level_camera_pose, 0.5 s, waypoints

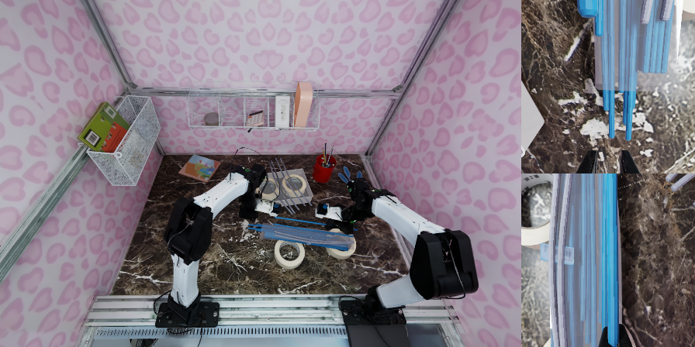R 262 770 380, -49 87 6, 15 2 99, 2. L -28 771 417, 12 99 -7, -14 -5 -99, 18. Camera 871, 0 77 64, 100 0 0
R566693345451587506515502599002 L493693354512599493486495401018

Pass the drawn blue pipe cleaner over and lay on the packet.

R565695343451587507515501599000 L483693353514599497484499401018
